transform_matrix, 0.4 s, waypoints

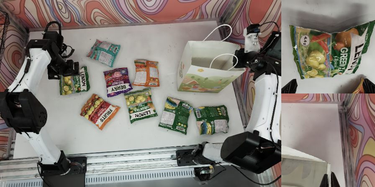R 385 -459 249, 67 -6 -74, -3 -100 5, 3. L 406 278 92, -1 0 -100, 10 -100 0, 90. Camera 31 -43 890, 31 -2 -95, -7 -100 0
right matrix: 0.738 -0.032 0.674 0.385 0.013 -0.998 -0.062 -0.459 0.675 0.054 -0.736 0.249; gripper: 0.003
left matrix: 0.995 0.098 -0.015 0.406 0.098 -0.995 0.003 0.278 -0.015 -0.005 -1.000 0.092; gripper: 0.090

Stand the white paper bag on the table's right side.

right matrix: 0.732 -0.036 0.680 0.383 0.015 -0.998 -0.069 -0.459 0.681 0.061 -0.730 0.254; gripper: 0.002
left gripper: 0.091
